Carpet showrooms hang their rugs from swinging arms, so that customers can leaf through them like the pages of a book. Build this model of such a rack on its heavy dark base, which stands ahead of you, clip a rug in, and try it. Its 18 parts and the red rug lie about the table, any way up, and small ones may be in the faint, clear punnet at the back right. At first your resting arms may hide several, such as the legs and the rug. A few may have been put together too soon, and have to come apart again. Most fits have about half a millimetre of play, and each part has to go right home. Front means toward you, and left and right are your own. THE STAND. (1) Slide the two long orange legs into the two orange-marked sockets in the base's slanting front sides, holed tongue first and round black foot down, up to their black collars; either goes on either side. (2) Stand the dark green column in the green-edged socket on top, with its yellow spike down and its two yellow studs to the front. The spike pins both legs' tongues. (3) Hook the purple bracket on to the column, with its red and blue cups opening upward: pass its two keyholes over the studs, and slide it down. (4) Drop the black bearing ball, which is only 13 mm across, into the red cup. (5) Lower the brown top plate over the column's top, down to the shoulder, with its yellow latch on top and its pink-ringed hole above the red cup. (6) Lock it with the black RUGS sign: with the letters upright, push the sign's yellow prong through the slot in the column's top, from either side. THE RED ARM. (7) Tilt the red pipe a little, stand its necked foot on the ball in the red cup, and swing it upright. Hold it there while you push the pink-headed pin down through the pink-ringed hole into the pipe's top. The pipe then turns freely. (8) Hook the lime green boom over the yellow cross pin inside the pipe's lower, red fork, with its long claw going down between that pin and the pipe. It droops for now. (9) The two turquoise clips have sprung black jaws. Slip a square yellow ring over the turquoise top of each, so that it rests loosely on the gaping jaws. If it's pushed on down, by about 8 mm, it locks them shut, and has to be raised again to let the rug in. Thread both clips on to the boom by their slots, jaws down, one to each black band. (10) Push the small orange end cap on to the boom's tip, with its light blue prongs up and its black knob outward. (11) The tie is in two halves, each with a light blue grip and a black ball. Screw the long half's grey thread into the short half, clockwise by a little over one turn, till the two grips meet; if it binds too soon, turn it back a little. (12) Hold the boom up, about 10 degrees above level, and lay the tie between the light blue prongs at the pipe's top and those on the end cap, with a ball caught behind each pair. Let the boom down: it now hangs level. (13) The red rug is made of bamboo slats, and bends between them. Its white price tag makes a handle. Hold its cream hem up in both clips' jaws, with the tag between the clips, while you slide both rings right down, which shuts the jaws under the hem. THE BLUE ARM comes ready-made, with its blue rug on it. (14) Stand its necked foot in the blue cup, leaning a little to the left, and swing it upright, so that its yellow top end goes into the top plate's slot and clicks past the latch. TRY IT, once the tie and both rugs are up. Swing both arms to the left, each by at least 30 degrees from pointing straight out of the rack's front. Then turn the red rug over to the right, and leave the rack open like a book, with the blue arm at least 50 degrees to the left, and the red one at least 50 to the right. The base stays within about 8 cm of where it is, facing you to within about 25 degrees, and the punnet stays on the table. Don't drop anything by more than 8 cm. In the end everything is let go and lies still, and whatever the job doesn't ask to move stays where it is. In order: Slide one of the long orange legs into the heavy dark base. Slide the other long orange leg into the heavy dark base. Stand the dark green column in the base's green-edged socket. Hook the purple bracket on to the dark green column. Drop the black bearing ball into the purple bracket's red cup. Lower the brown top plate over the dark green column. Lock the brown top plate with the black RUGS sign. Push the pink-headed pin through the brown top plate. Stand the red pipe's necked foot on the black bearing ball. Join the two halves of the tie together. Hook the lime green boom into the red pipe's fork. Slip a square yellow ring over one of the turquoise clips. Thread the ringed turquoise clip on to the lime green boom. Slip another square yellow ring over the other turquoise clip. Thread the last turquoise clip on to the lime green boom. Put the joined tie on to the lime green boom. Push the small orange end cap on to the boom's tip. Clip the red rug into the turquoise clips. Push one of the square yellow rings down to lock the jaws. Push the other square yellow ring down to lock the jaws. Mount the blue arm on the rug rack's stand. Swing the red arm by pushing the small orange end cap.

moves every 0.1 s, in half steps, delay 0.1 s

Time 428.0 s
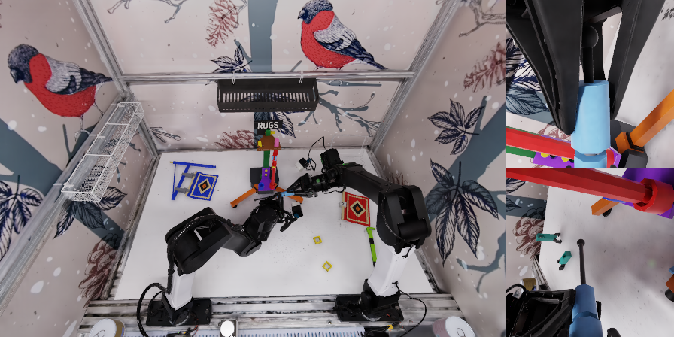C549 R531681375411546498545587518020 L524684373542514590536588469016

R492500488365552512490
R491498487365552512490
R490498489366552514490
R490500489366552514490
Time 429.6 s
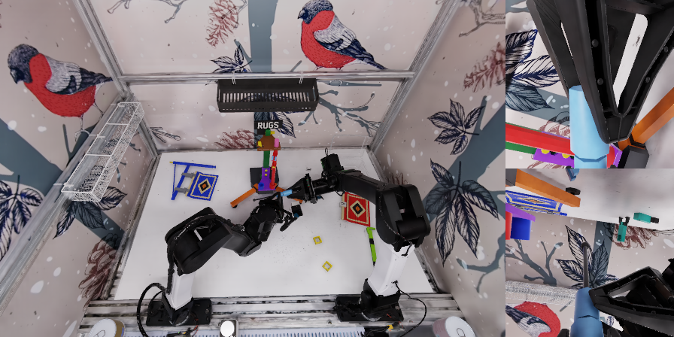C549 R530683374406535498508515401020 L524684374540515590536588469016

R496490494 L504498500
R496492494
R496494494
R496496494 L503504499
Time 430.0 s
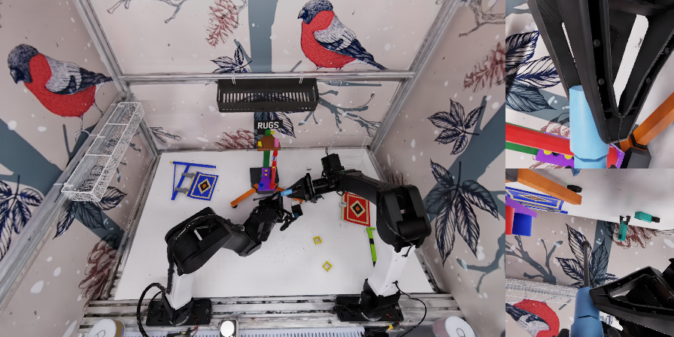C549 R530683374406534498508517402020 L524683374540514590537588470016

R496496494 L503504499
R496496494 L503504499
R496496494 L503504499
R498498495 L503504499
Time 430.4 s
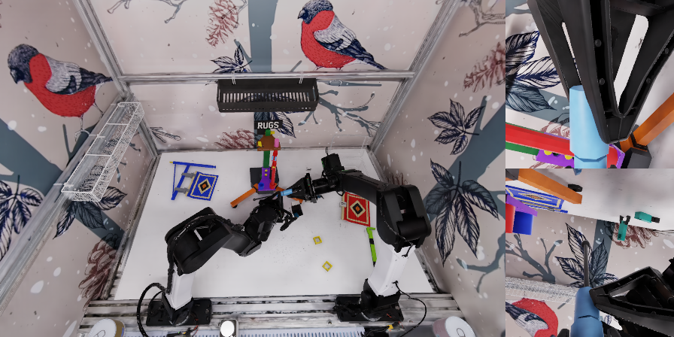C549 R530683374406534498508518402020 L524683374541514590537588470016

R499498497 L503504499
L501504498
L501504498
L501506498
L501506498
L501506498
L500504500
R499504497503500497490 L498504499
R500508496508500497490 L498504499
R499508497508500497514 L498504499
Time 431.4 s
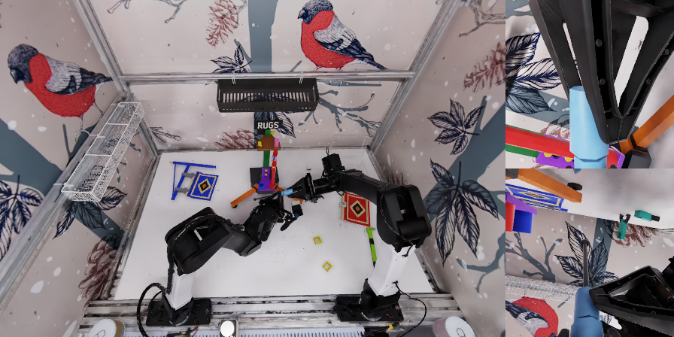C549 R530682374406533498508518402020 L524683374541514590537588470016

R499506497506500496514 L498504499
R496504498504500495513
R498510499502502495500 L491494505503494499490
R500516500501502494500 L490490507503492497490
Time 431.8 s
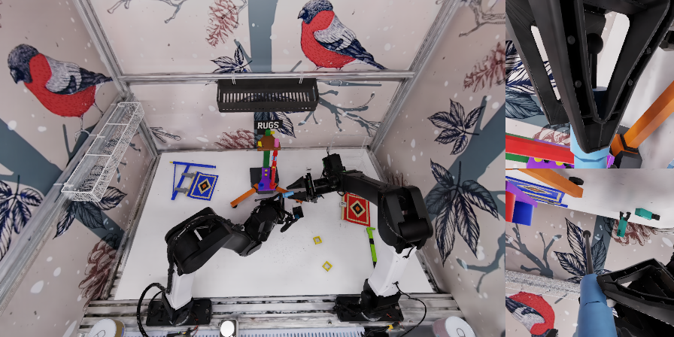C549 R530681373405532498509521403033 L525685373544516588534588467016

R502518501499502493500 L491490505503492497490
R503518499539488491500 L491490505503494497490
R503516499581472490500 L494492504503494497490
R505514498614460490500 L497492503502496496490
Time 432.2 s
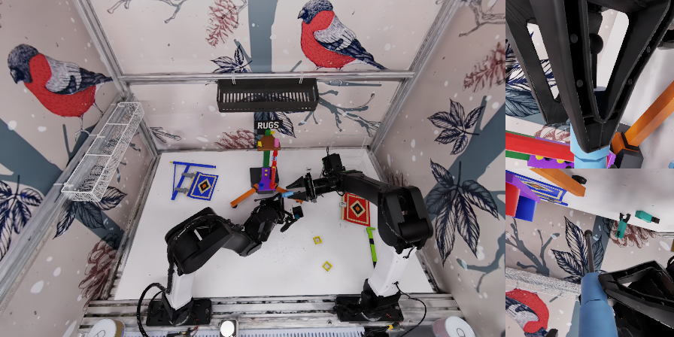C549 R530681373405533499512531406033 L525685373543516589534588467016

R507510499631452491500 L497492503
R506506501640450491500 L499494502
R505502502645448491500 L500494500
R506500505649448490500 L500496500
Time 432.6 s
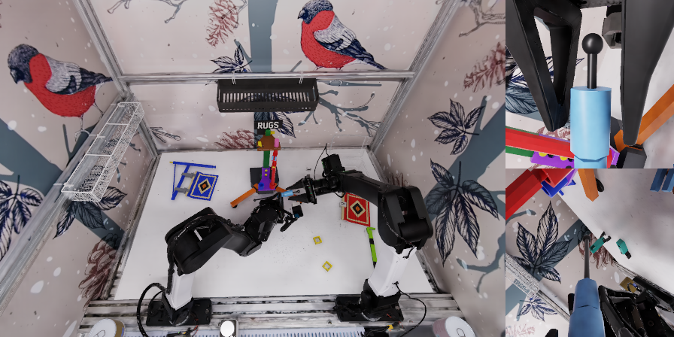C549 R530682373407536498531577444033 L524684373541515590535588469016

R506498505651446491500
R505502504651446491500
R505504504651444491500
R505506504651444491500
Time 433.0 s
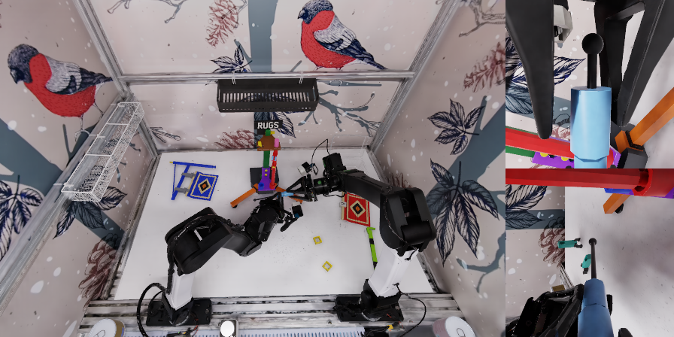C549 R530680373408538500538591517033 L524684374541515590536588469016

R504508506651442491500
R504508506651442491500
R502506505651442491500
R502506505650440493500
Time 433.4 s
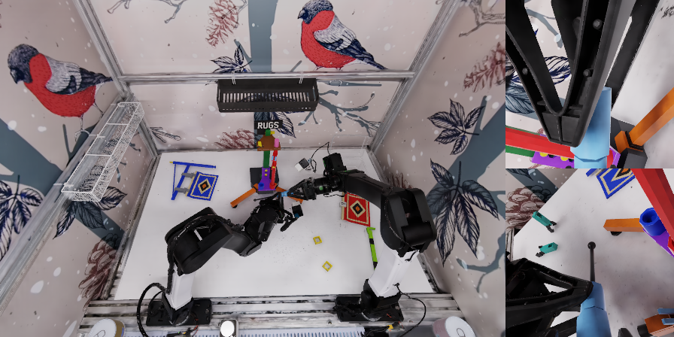C549 R530680374408540501524554580033 L524684374541515590536588469016

R503506503650440493500
R503506503650440493500
R503506503648440492500
R503506503608458494500
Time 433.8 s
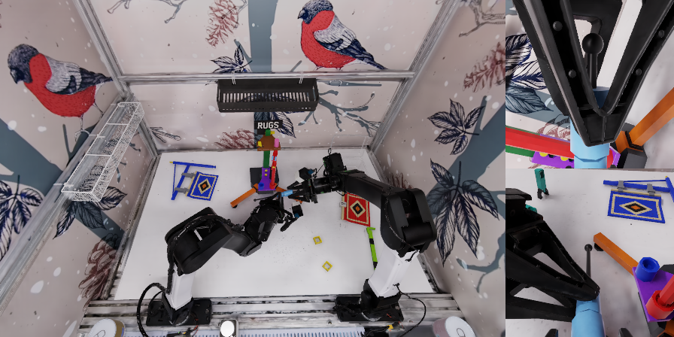C549 R530680373408540503496486599033 L524684374541515590536588469016

R503506503566476495500
R503506503532488497467
R504508502515496496467
R504506502506500496481
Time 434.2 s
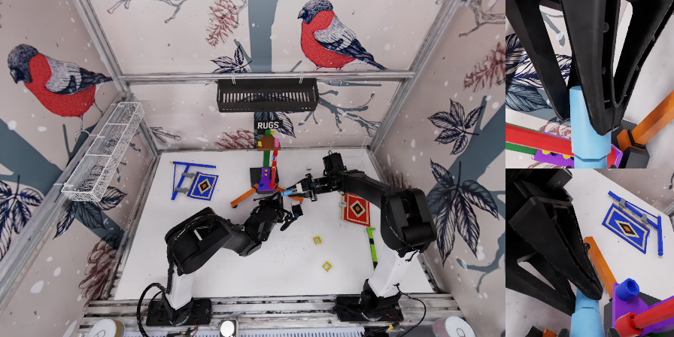C549 R530679373408540503482452586020 L524684374540515590537588469016

R504506502502502496481
R504508502499502497481
R504506502
R502506501
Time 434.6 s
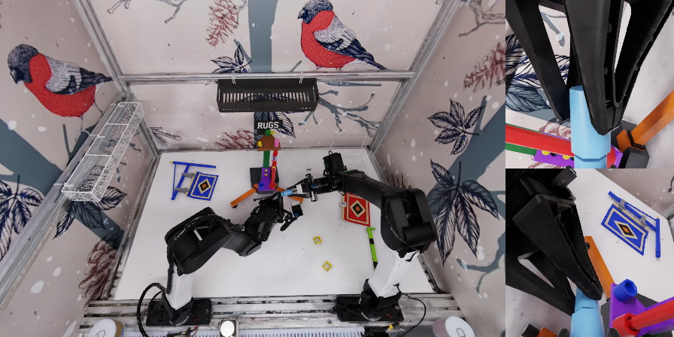C549 R530679373408540504481449584020 L524684374541515590537588469016

R504506502
R502506501
R501504503
R501504503
R501504503
R501502503
R501504503
hold
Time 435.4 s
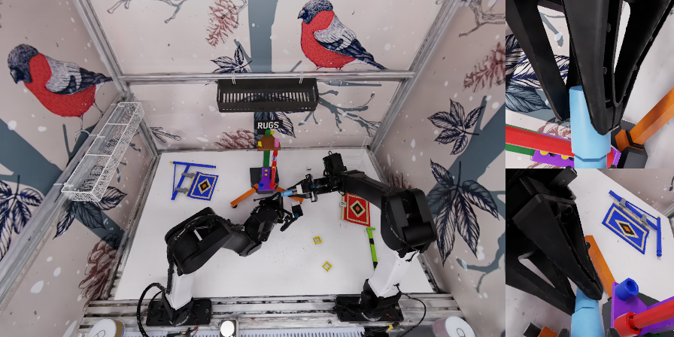C549 R530680373408540504481450585020 L524684374541515590536588469016

hold
hold
R499502502480508500490
R497504501462516502490
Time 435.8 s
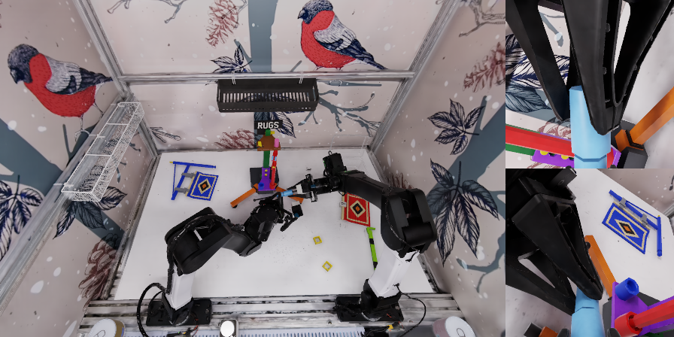C549 R530680373409540504482451585020 L524684374541515590536588469016

R495504502445522506490
R495504502438524507490
R495502502433526507490
R495502502430528506490 L502496501
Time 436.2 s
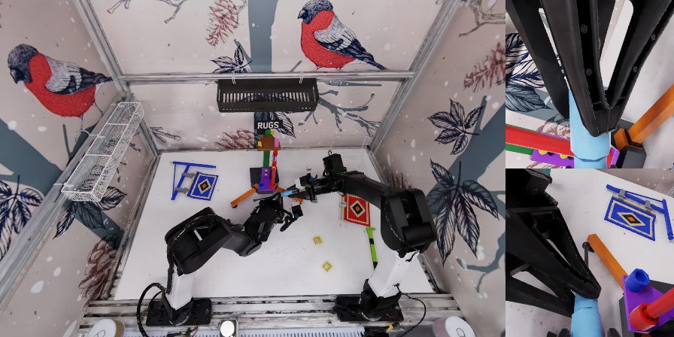C549 R530680373408540504492473596020 L524684374541516590536588468016

R495502502422532507490 L502496501
R496502500418534507490 L502496501
R496502500414536505490 L502496501
R496498500412536504490 L502492501
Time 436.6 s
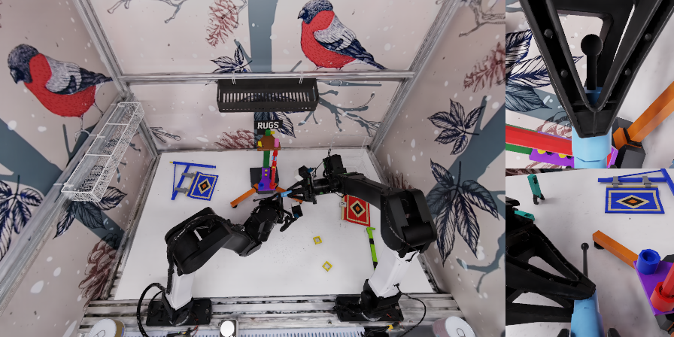C549 R530681374408539504509510599020 L524685374541516590535588468016

R496498500412536504490 L502492501
R496498500412536504490 L502492501
R494498499412536504490 L502492501
R495498498413536503490 L502492501
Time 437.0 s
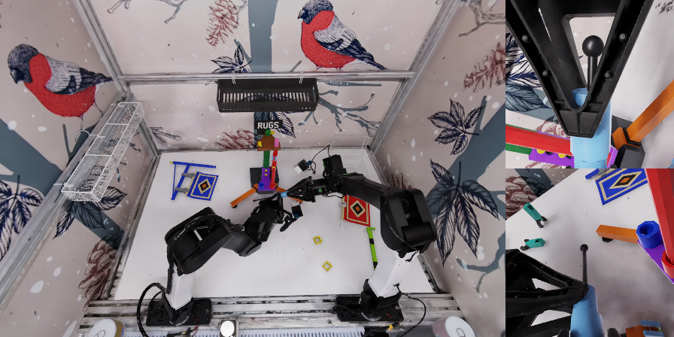C549 R530681374408540504525550583020 L524685374541516590535588468016

R495498498413536503490 L502492501
R495496498413536503490 L502492501
R495496498413536503490 L502492501
R495496498411538502490 L502492501
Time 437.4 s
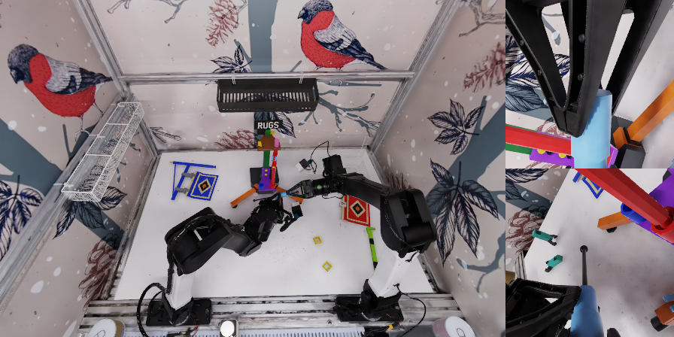C549 R530682375408540504537579549020 L524685374541516590535588468016

R500500500500500500490 L502492501
R500500500500500500490 L502494501
R498500499507496499490 L502494501
L502496501
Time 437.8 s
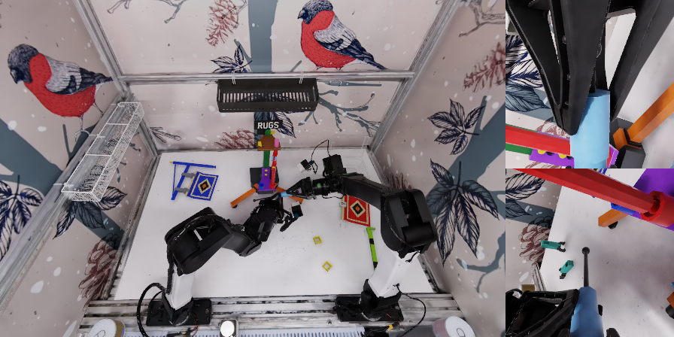C549 R530682375408540504539586534019 L524685374541516590536588468016

L502496501
R501500498509494500490 L502496501
R503496497516490498490 L502496501
R503498497514490498514 L502496501
R502498496512492499513 L502496501
R502502496507494499511
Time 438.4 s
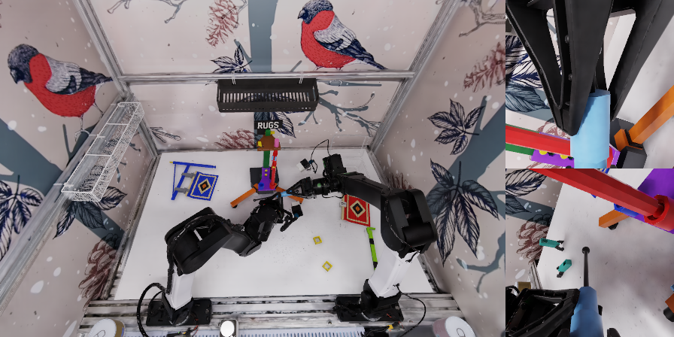C549 R530682375409540504539584539026 L524684374541515590537588469016

R499498497504496500500 L497508501
L497508501
L497508501
R517490497 L497508501
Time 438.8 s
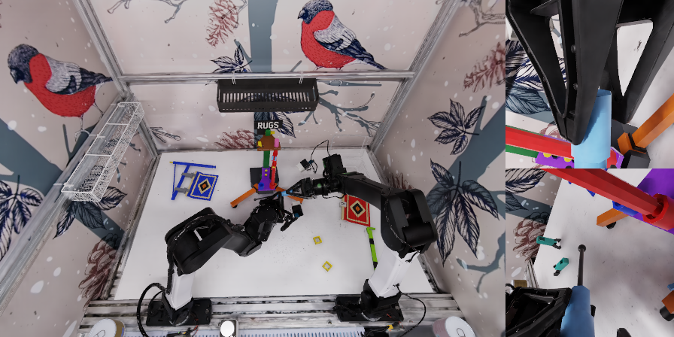C549 R530682375409541504539583540031 L524683374542514590537588470016

R534482498 L497508501
R557472495 L497508501
R578462493503502499500 L494508504
R568466495 L489512504498496504490
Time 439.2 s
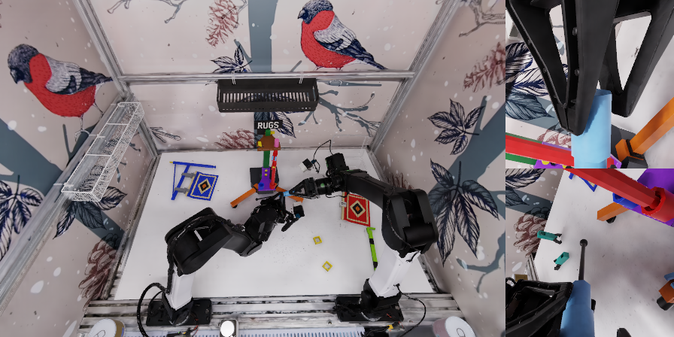C549 R535680374409541502539583541031 L526683373544513589537588469016

R570468481510508487500 L495520498485488500490
R566468466514510478500 L501528487471482496490
R551470466516508479500 L500528489471482496490
R554474458516510474500 L509538480465482495490
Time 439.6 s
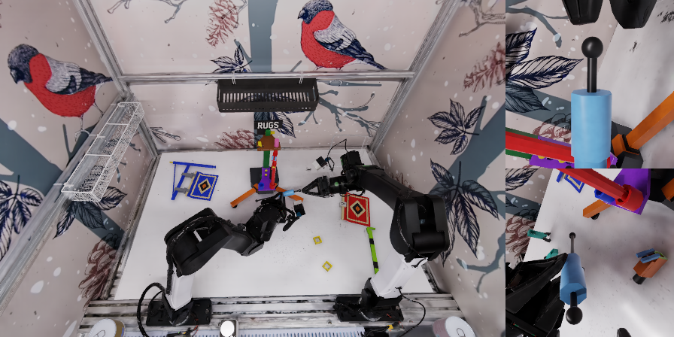C549 R546676373413548510547577542031 L526682373540517590540585466016

R558486454515514472500 L505554478455480497490
R569490448516518465500 L508566473446476498490
R576482449519520463500 L508566468444474497490
R576480453520520461500 L502568466443472496490
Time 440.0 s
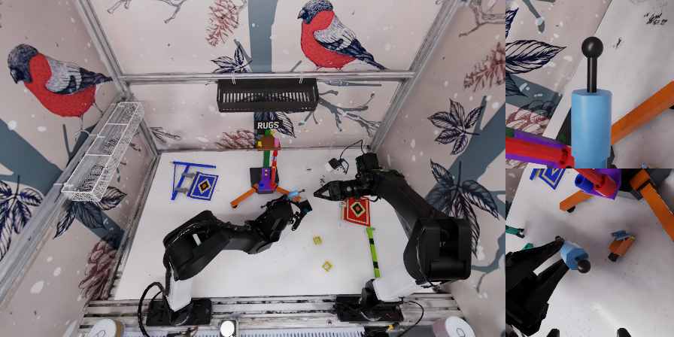C549 R556672366423560522562564545031 L531684371535529589548576456016

R576484453517520462500 L499574464442472498490
R577490451515520461500 L495578463439470499490
R578492449515520461500 L494584460438470501490
R578490449516520459500 L494594455437472504490
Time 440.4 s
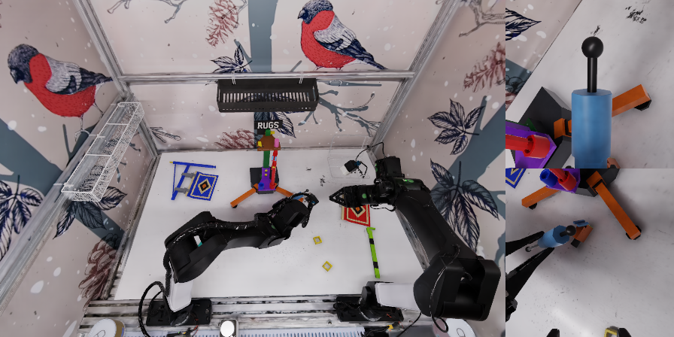C549 R568667359440571537579544544031 L535684368529546584561559447016

R577490451516522459500 L494608451435474508490
R579488452516522459500 L491614448432474509490
R579490452515522461500 L492610446433474507490
R580490455515520461500 L492602446434474505490
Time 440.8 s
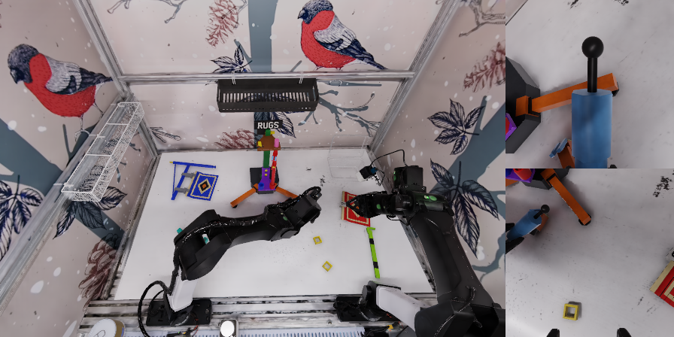C549 R581663351461577552591521537031 L539689365523563574571541443016

R578490454517520462500 L490598445434474505490
R552496468510512472500 L483588451449482510490
R524502485505506485500 L483586451449482510490
R507506499 L484588449445480510490
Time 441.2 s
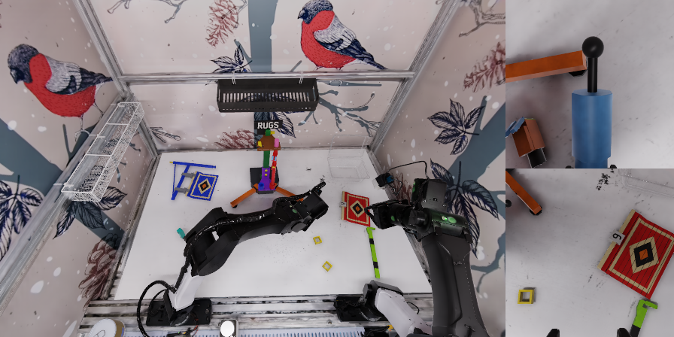C549 R592660344482577561596500528031 L542694361521577560579523443016

R501508503 L494584451442478507490
R498506504 L490582449442478507490
R496504505 L484588449446480508490
R496500505 L477590453451482511490
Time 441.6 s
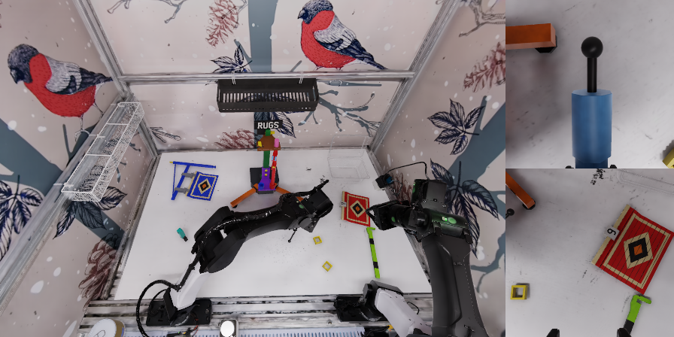C549 R593661344484578560596498528031 L546698357522586546584508446016

R498498505 L473586462459486514490
R498498505 L469580471469490515490
R498496505 L468572479477494516490
R498496505 L467568481482496516490
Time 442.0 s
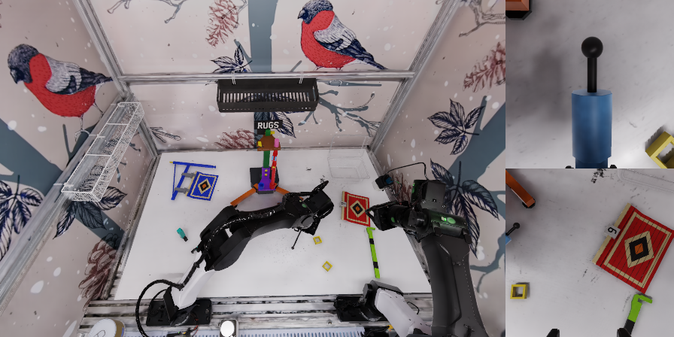C549 R593662344484578560596499528031 L547703353521591535586499450016

R497496503 L466574483485496518490
R497496501 L465580484485496518490
R496498500 L465584484485496519490
L465578484485498519490
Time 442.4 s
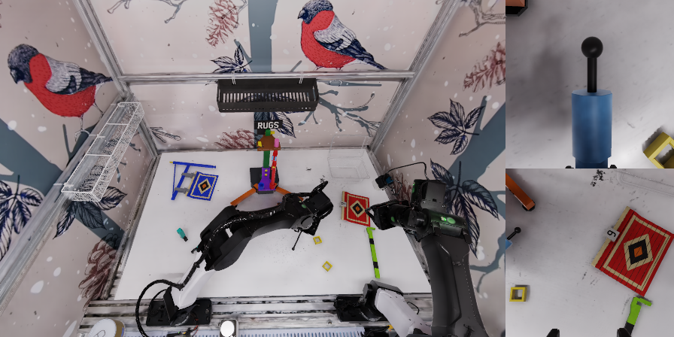C549 R593661345483578561596498528031 L547704353522591534587498450016

L465570484485498519490
L465564484487498518490
L465562486487498518490
L463562485487498518490
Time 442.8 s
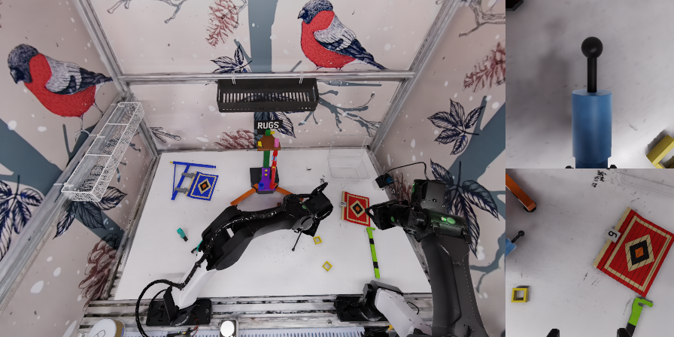C549 R592661345483577561596499528031 L548706353522592534587498450016

L463562485487498518490
L465556484487498518490
L474538489490498513490
L484514491495498506490
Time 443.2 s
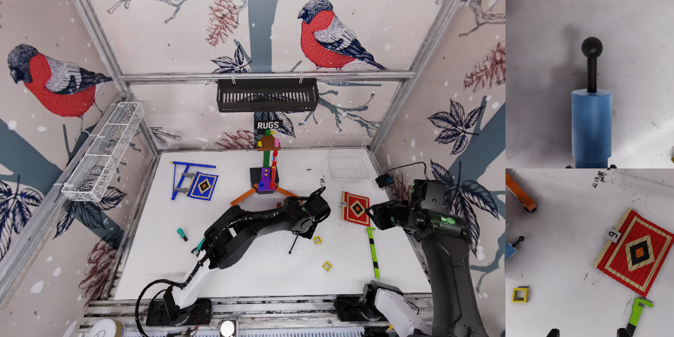C549 R592661345483577561596499528031 L544713352516594530587501451016

L494500495
L498494499
L502492501
L502490501
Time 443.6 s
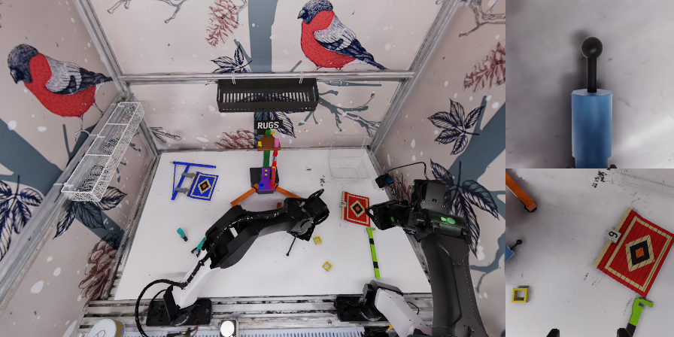C549 R592661345483577561596499528031 L543715351513595528587502451016

L504490502
L504492502
L504492502
L504492502
L504492502
L504492502
L502492501
L504492502
L504492502
L504492502
L502492501
L502494501
L504498502
L502504501
L502510501
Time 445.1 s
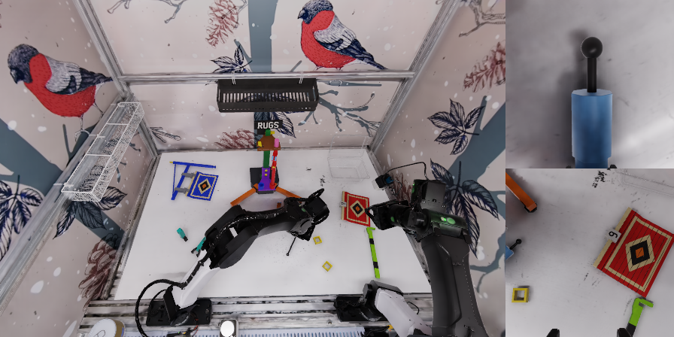C549 R592661345483577561596499528031 L543714351514595529587502452016

L502514501
L501514498
L499514497
L499514497
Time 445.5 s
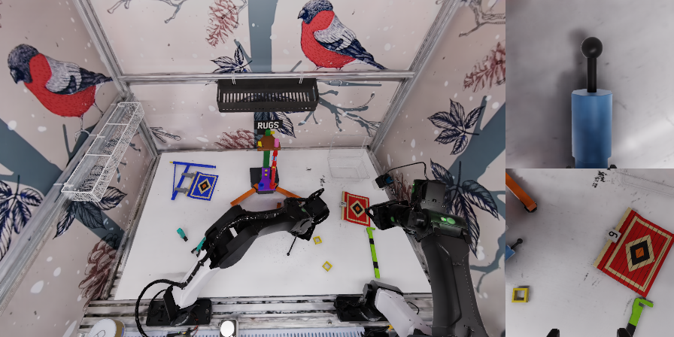C549 R592661345483577561596499528031 L543714351514595529588502452016

L498512499
L499514497
L498512499
L498510499
L498510499
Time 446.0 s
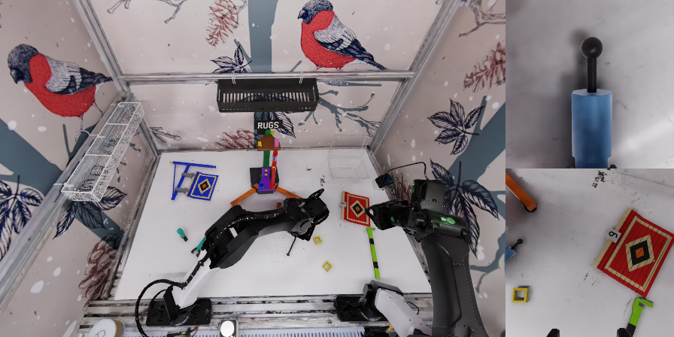C549 R592661345483577561596499528031 L543715351515595529588501452016

L498508499
L498508499
L498508499
L498508499
L498508499
L498506499
L498506499
L498506499
L498506499
L498506499
L498506499
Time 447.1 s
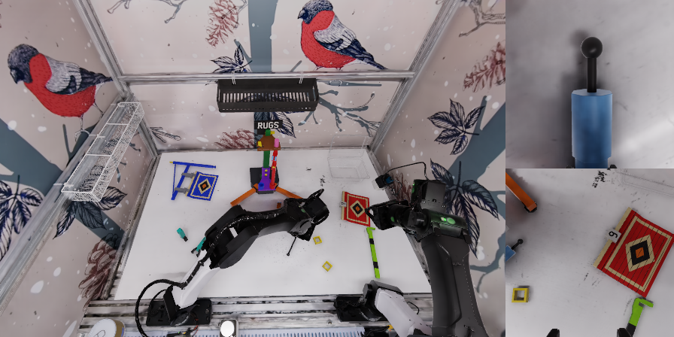C549 R592661345483577561596499528031 L543715351515595529588501452016

L498504499
hold
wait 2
R516524498487508499500 L499502502498500499518
R530550496472516498500 L499502502498500499518
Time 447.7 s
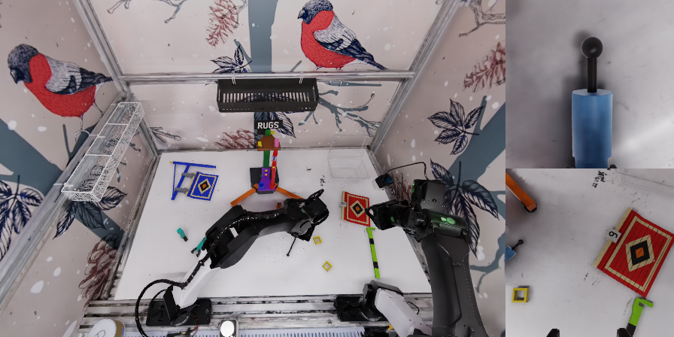C549 R592661345483577561596499528031 L543716351514595529588502452017

R543574493461524498500 L500500500500500500516
R551586490452528498500
R554588487451532496500 L499484493
R555580485454532495500 L498468486
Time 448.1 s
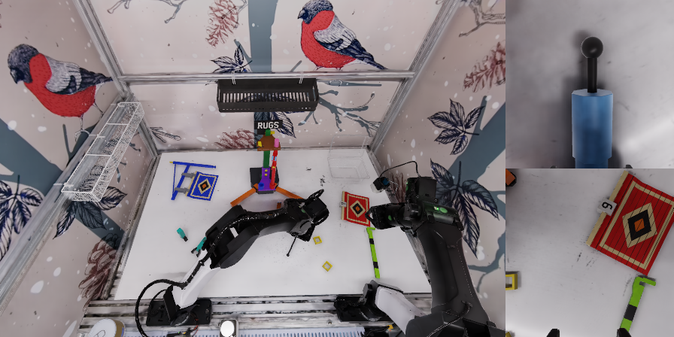C549 R597672345488587547598503520031 L543716351514595529588502452033

R554578483454532495500 L492442479
R555580481454534495500 L487416476
R540556483467524496500 L492416479
R536550483469522497500 L501422487502502495500
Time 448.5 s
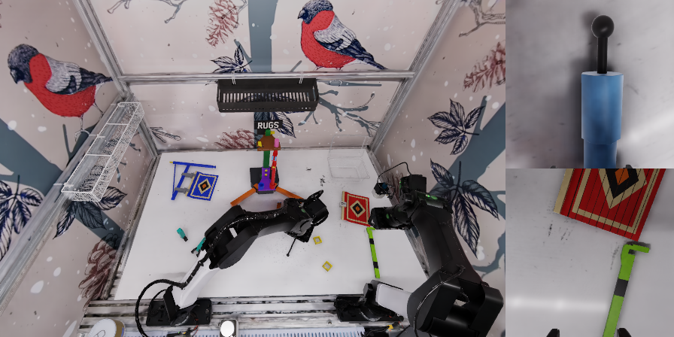C549 R604684344494596528600504506031 L541714349511596527588503452033

R535544485471522496500 L505442494503502493500
R537546486469522495500 L505456498502502495500
R529532489477516496500 L505458498502502495500
R526522492482514496505 L507458499503502493500
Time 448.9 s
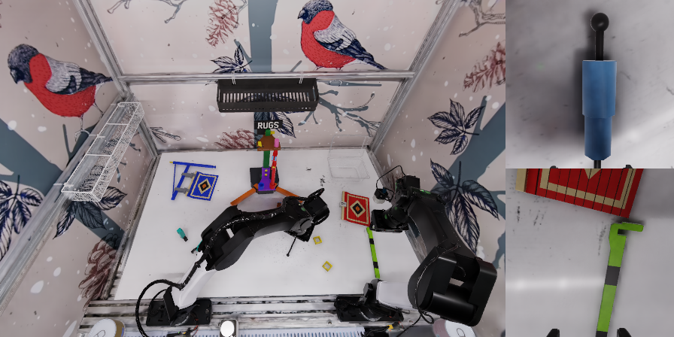C549 R608692342497599514600504497031 L540710348511596527588503452033

R525518494485514495505 L509460500503502493500
R524518495485514495500 L511464500503502493500
R523516497486512496500 L509478500
R525512498488512497500 L505496498
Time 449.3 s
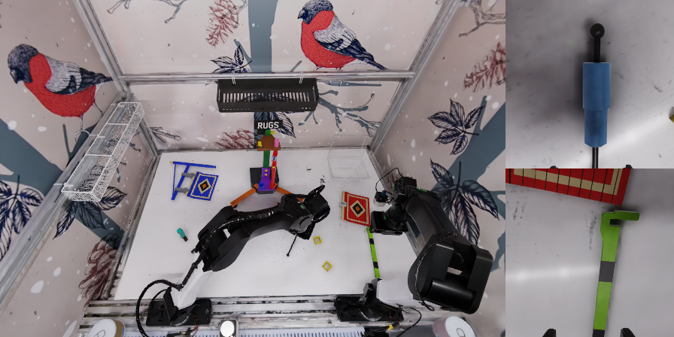C549 R609696341497600506600503492036 L541705349514595529588502452033

R524510500491510496500 L500508496
R523508502491510496500 L499508497
R521506503491510496500 L499508497
R519502502493508497500 L498508499
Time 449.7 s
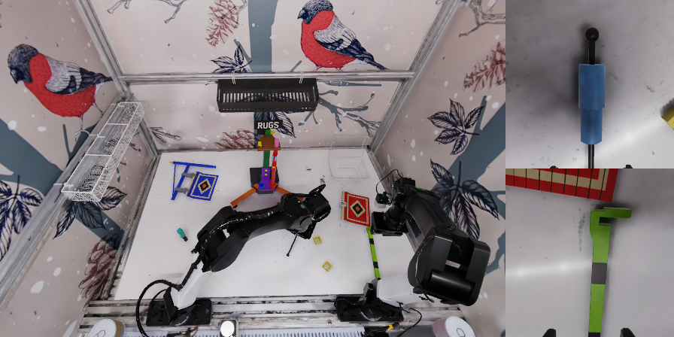C549 R611698341498600502599502488036 L541704348515595529588501452033

R515500500495506498500 L498508499
R513496499497506497500 L498508499
R513496501497504497500 L498508499
R513496501 L500508500
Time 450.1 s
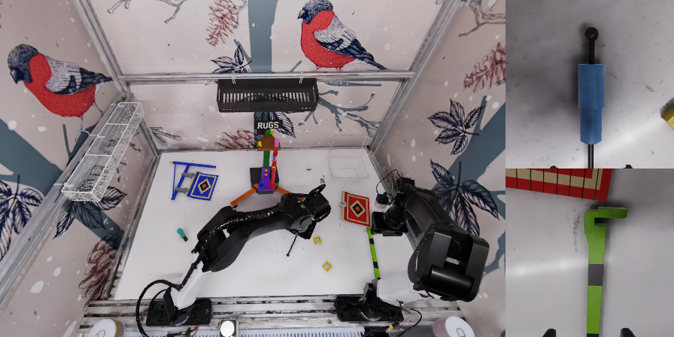C549 R612699341499600500599501487036 L541704348515595528588501452033

R511496500 L498508499
R509496500 L500506500
R506498496 L498506499
R502500495 L500506500
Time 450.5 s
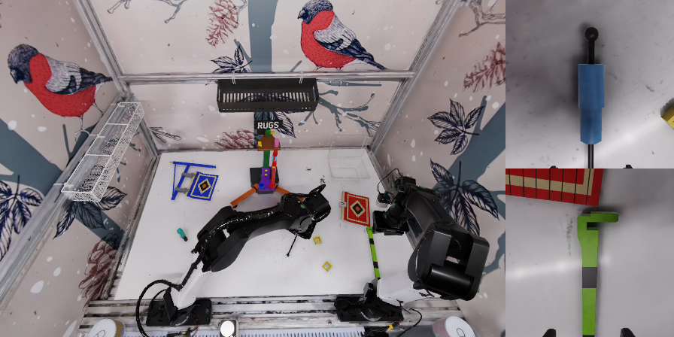C549 R613698342500600501599500486036 L541704348515595528588501452033

R499500493 L498506499
R498500495 L500506500
L500506500
L500506500
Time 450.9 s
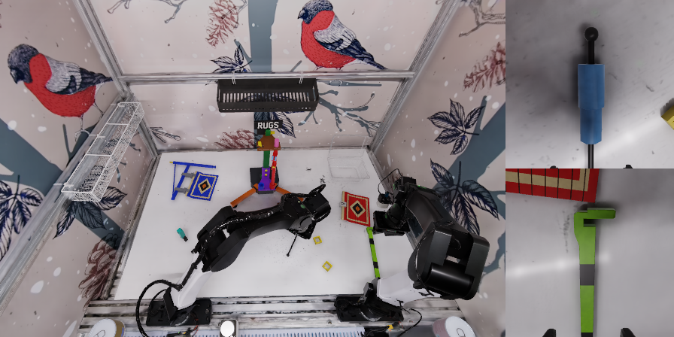C549 R614698341500600499599500485036 L541704348515595528587501452033

L498506499
L500506500
L498506499
L500504500
hold
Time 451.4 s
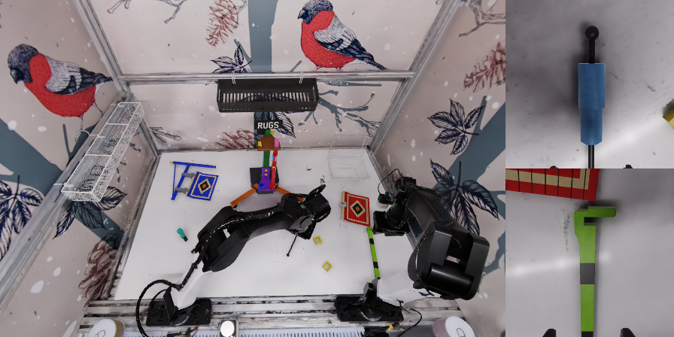C549 R614698341500600499599500485036 L541705348514595528587501452033

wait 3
R500526500
R500552500
R498574499
R499580497
R500560504
